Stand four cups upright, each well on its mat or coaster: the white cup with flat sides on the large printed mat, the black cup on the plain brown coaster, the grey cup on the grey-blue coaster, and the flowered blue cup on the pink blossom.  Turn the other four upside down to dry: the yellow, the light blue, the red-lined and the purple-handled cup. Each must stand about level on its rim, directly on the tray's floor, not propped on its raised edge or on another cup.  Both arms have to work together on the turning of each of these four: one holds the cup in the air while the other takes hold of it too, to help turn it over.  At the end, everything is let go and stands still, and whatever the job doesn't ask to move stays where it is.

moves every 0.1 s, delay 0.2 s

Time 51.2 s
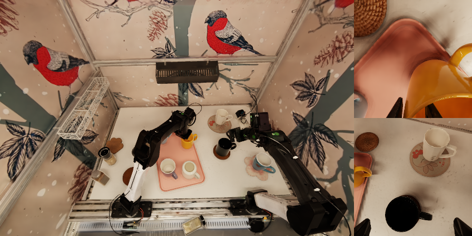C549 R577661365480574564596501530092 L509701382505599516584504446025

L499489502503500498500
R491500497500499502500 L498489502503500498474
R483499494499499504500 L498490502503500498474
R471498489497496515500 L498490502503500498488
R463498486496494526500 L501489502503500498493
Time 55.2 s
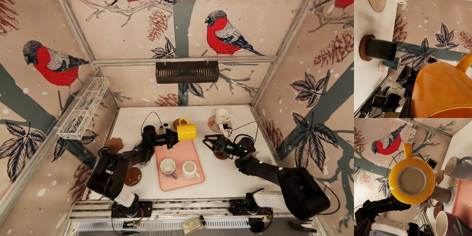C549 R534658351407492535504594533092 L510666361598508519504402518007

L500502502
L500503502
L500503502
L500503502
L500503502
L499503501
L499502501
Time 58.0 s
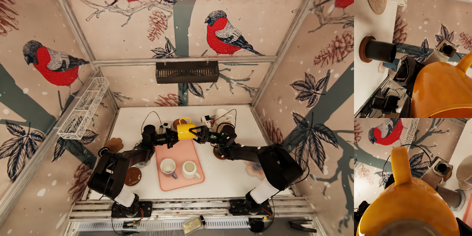C549 R514656361402492520499594533093 L510666362598508520505402518007

R498491506501501501460
R499494505500501501460 L501498498
R500495504500501501460 L501499498
R500495504500501501460 L501499498
R500495504 L501499498
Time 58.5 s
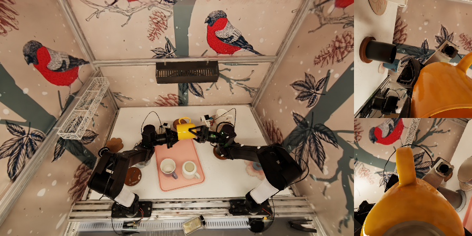C549 R514656361402492520499594534082 L509666362597508521505402519007

R500495503 L501499498
R501496503 L502499497
R501496503 L502500497
R501496502 L502500497501501500521
R501496502 L502500497501501500521
R501496502 L502500498500501500517
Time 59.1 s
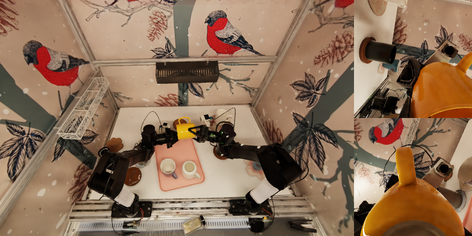C549 R513656361402492519499594533082 L509666363597508521504402518008

R501494499503500501490 L498504501497499501500
R501493499504500501490 L498505501496499501500
R501493499504500501490 L498505501496499501500
R501494499504500501490 L487505501496499501500
R501494499504500501490 L477505500496499501500
R501494498504500501490 L462507496496499504500
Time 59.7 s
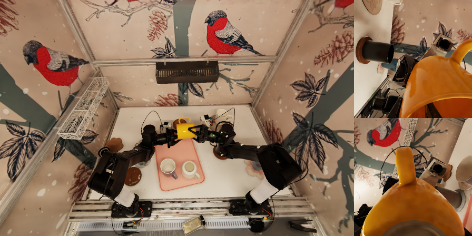C549 R513656362402493521500595530082 L510664362598507520504401514025

R500495497504499501490 L451512493496498506500
R500510497498499492490 L456518486494498514500
R501524499492500484490 L466525479493499521500
R501517501493500476490 L476531474490499530500
R501505501496500472490 L479536472488498537500
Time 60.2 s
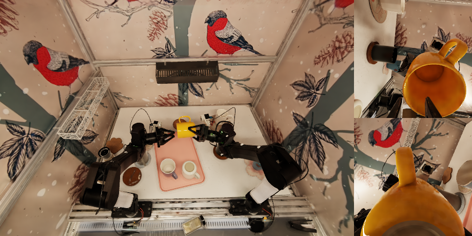C549 R513656363403495522502595533082 L496662361596512524510401512025

R502507501499499465490 L477544469485494544500
R505521499499498460490 L474550465484492550500
R507541494495497454490 L473552460484492553500
R509556489491496449490 L469551460485491555500
R510563488489496446490 L465549463486490556500
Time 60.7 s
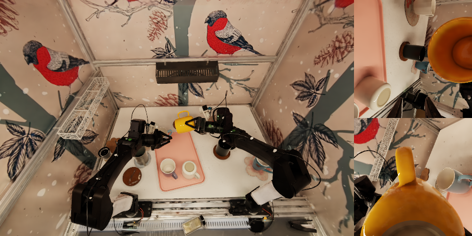C549 R513651369407524528534587537082 L491664353583549526547413514025

R513565488488496445490 L461544465487488556500
R518562485488497444490 L458541467489487557500
R521557484489497443490 L456540469490485558500
R516548489492498446490 L455542471491485554500
R510542495495499449490 L453541473493485549500
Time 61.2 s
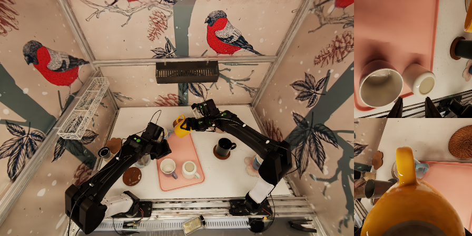C549 R511663373437572527577553536082 L488674339541589522587455520025

R496545502497499459490 L456535480496486537500
R486550507498499467490 L461531486498488527500
R495561501494499475490 L466525490498490520500
R507567495491501480490 L471519493497493516500
R521559486488501484490 L477513495497495513500
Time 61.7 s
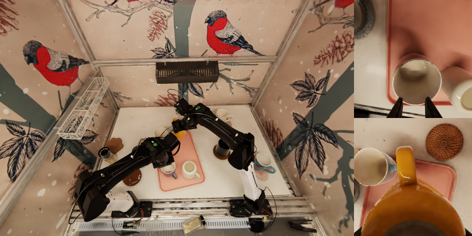C549 R502675379473591531591513540082 L482684331503598520595491528025

R522549484489502487490 L478512494497496512500
R517536485491501490490 L479512494497496512500
R514527487492501492490 L479512494497496512500
R513520488493501493490 L481511494496496511500
R513519487492501493490 L486508495497497508500
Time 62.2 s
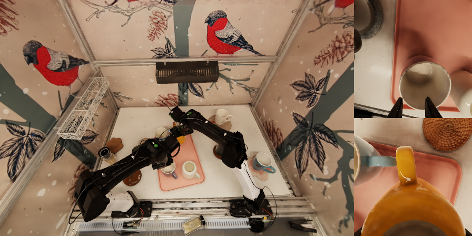C549 R503689379484595527591504540082 L480686331498598521595495531025

R514519486492501493490 L492504497498498504500
R514520485492501493490 L496501498
R514519486492501493490
R511514488493501494490
R507507492495501496490
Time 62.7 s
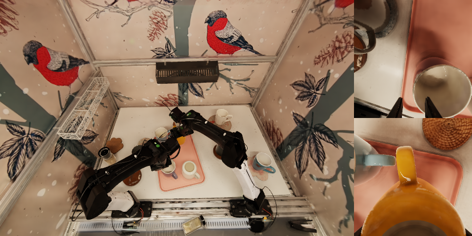C549 R504692378486596525591503540082 L476688330490598518594504534025

R504503495497501498490
R502500498
R500498500
R499497501
R498497501
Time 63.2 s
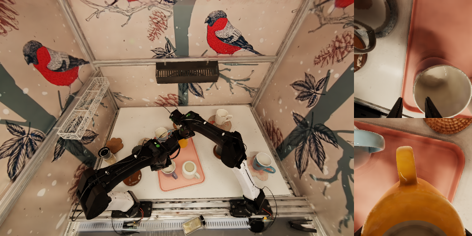C549 R506695375491598520592500540082 L476688330490598518594504534025

R498497501
R498497502
R498497502
R498498501
hold
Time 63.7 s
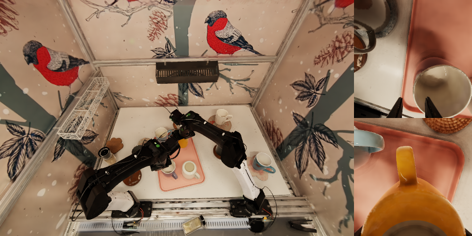C549 R506694375491598520592501539082 L476688330490598518594504534025

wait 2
R497506503501500502490
R494510506502500503490
R495516505 L503509502
R498522502501500501490 L505519505
R502523499499500499490 L505529505
R503519498499500499490 L506534506
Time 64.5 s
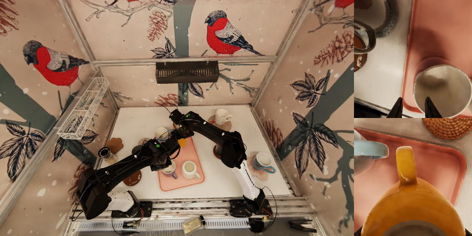C549 R505696377488597522592502539082 L476689329490598517594504534025

R502514499499500499490 L505529505
R503514497 L505522505502501498500
R503511497 L505512504503501498500
R503510498 L504506504502500498500
R503507498 L503503503
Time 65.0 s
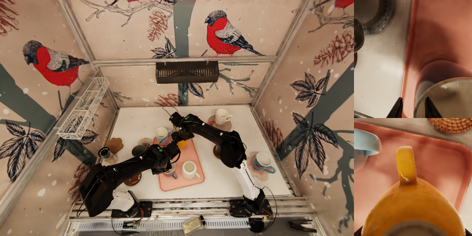C549 R505700376490597521592501539082 L475700329488598516594506534025

R503506499 L502501503
R503506498 L502501502
R503507498 L502501502
R503505498499500499514 L502501502501500499474
R503504498499500499513 L502502502501501499474
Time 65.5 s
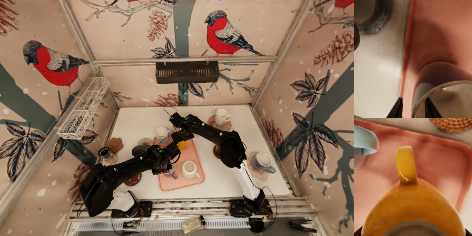C549 R505701376490597521592501539082 L476701329489598517594505534025

R504503497499500499512 L501501501501500500488
R503500497 L501500501501500500494
R504487495 L501491501501500500494
R504474493 L500481501501500500494
R508450486499500501500 L500460501501500499494
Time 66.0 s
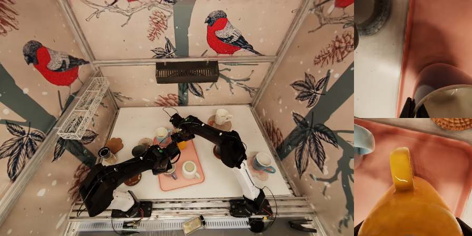C549 R505703376490597521592501539093 L476701329489598517594504534006

R511427482499501503500 L501440503501500497494
R516421477496506516500 L508429509501499485494
R521426473492510528500 L510429512500498474494
R526445471487514538500 L511442513498498465494
R520459477485516544500 L517452514497500459494
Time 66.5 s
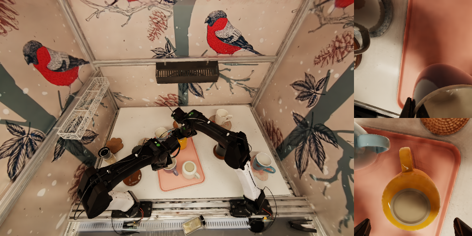C549 R508686373483596520593509537093 L477687331496598517594498535006

R508468481486515547500 L528460518497502455494
R499467483487514550500 L538460525500503451494
R496463484489513551500 L546459532504503448494
R497457486490513553500 L549459537506503446494
R498452488492512553500 L550463537506503446494
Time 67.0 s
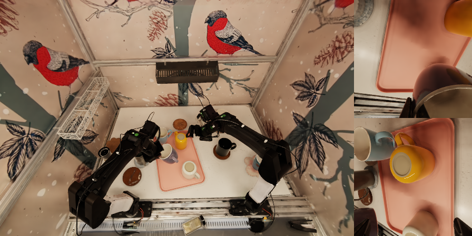C549 R522676364444581514583556507093 L478676338536593511580464548006

R500450489493512552500 L550466535505503446494
R502448489494511552500 L550464533505503446494
R504446488494511551500 L550458533507502447494
R507443487496509546500 L549454531509502450494
R509440487499508540500 L547452529511502453494
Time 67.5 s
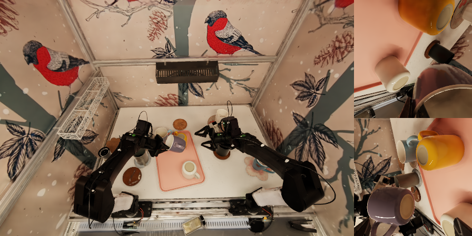C549 R528669357412542525537590479093 L490676348576563513547432556006

R504442488503504530500 L546450525513504460494
R500450488504502521500 L547451519514505465494
R497464492504499512500 L543453513515506472494
R497478495503499507500 L537455508516506478494
R497488497503499504500 L525454505517506483494
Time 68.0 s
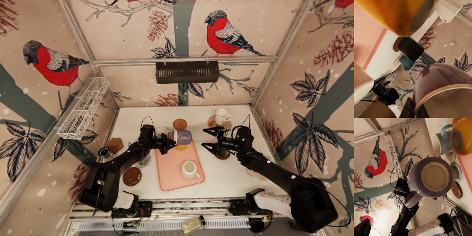C549 R532656353407508535497596471093 L503677356593533518515423562006

R497492497503499502500 L515455505517504487494
R497494497503499501500 L508459504516504489494
R497494497503499501500 L507465502514504491494
R497494498503499501500 L506468501514504492494
R498495499503499501500 L506470500513504493494
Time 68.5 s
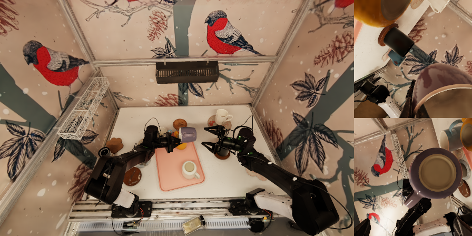C549 R532653353406504535494596471093 L510673358596522518507421560006

R499497500 L505472500513504494494
L505476500511504495494
L504479501510503496494
L502482503509501497494
L501485504507500498494
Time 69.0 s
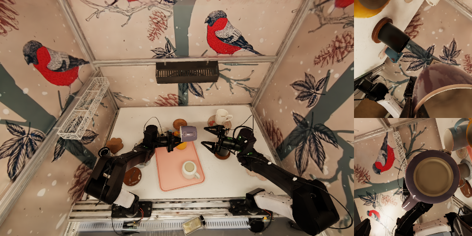C549 R531651352406502534493596474093 L511670357597518516506418556006

L500490503505499499494
L500495502
L499498501
hold
hold
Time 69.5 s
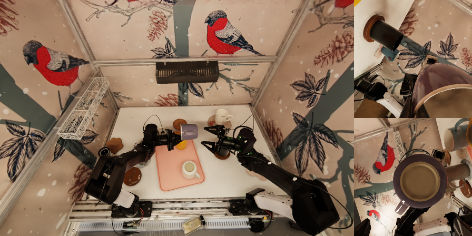C549 R531651352406502534493596474093 L511666358598514516504414551006

hold
hold
L500502502
L500502502
L500502501
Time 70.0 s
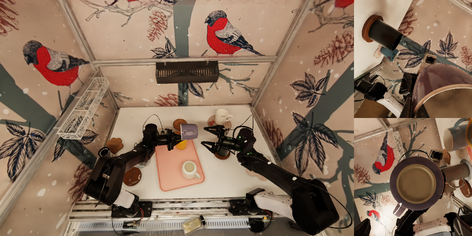C549 R531651352406502534493596474093 L511665358598514516504413550006

L500502501
hold
hold
hold
R493500501499498499500
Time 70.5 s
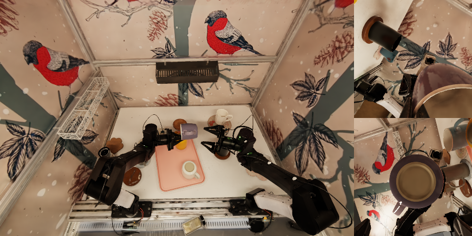C549 R531651352406502534493596474093 L511666358598514517504413550006

R485500502498496499500
R477501507497494499500
R474499512497494499500
R475499518498496499500
R476499521498496499500
R480498522499498499500
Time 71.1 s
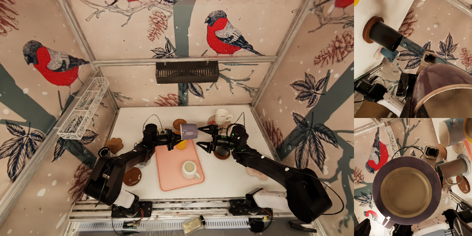C549 R524655354404506527497595468093 L511666358597515517504414550006

R484497520499499499500
R489498514
R493497510
R497497507
R498496505
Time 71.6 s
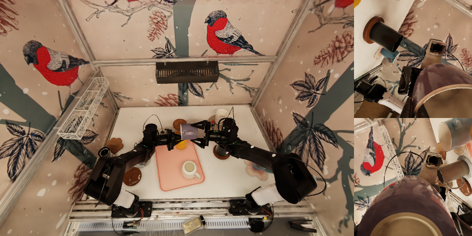C549 R517656361403508523500594465093 L511666358597515517504414551006

R499496504
R499496504
R499496504500501500460
R499496504500501500460
R499499502500500500460
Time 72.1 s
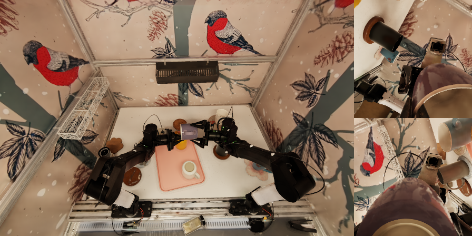C549 R516656361403508523500594465088 L511666358597515517504414551006

R499499502500500500460
R499499502500500500460
R500499502
hold
hold
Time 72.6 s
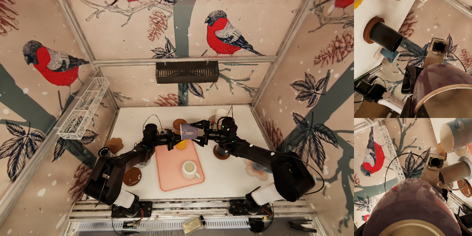C549 R516656362403508523500594466084 L511666359597515517504414551006

hold
L501500499500501499522
L501500499500501499522
L501500499500501500518
R501495499 L498506500497500501500
R501494499 L498506501497499501500
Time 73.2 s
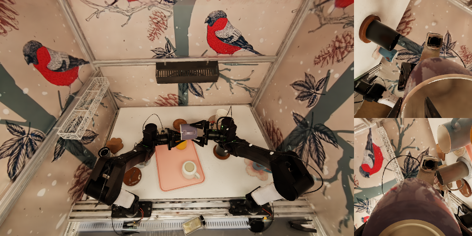C549 R516657362403509523501593464084 L512664358598513517503412548024

R501495499 L498507501497499501500
R501495499 L487507501497499501500
R501495499 L476507501497499501500
R500495499 L460509502497500504500
R500495499 L448511503498500507500
R494500489509497500490 L451513505500502515500
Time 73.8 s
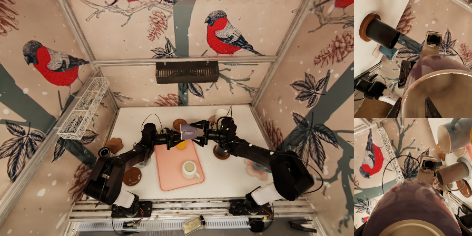C549 R516657363403509524500593464084 L509664358598512515503412548025

R488503481516494498490 L461515504501506521500
R481518473524489493490 L470523502500509529500
R478532469529487488490 L471538498497511536500
R480534471534484483490 L466550500495510544500
R482536474536483478490 L460552502497510552500
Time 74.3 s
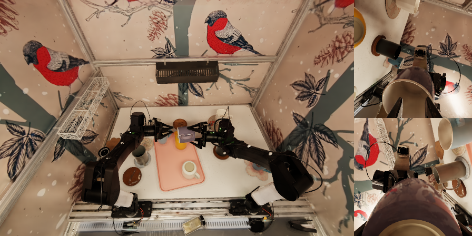C549 R512658358402510518506597477084 L494658367595524518518407533025

R484533477537482474490 L456550502499511558500
R484525479538482472490 L454549498499512560500
R485521480538481470490 L453551494497512559500
R488525478537481468490 L454551492496511558500
R492529478534481464490 L453549496497511558500
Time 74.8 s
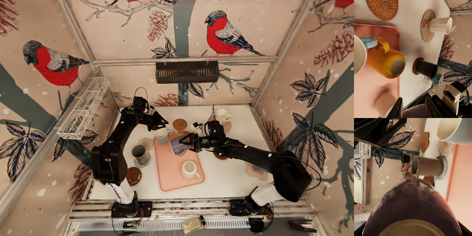C549 R504666348405530506531592523084 L484664380571567520565426516025

R494534479532482461490 L450545501499510559500
R497536480530482459490 L449543504499508553500
R500537482529482457490 L448541506498506548500
R502537483527482456490 L453540503496503536500
R503536485526482455490 L460537500494502526500
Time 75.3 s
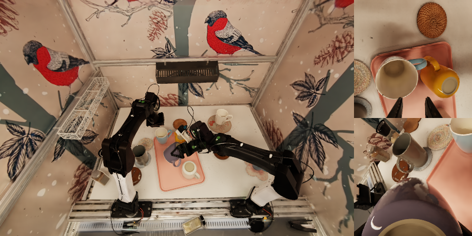C549 R496671339423563505550555567084 L474674387525594524597475500025

R502539485521483457490 L472528495494501517500
R501542486516484458490 L478524490492500513500
R498546492508489466490 L483523486491499510500
R495547498503493473490 L484522484490499509500
R505543500499497480490 L484522484490498508500
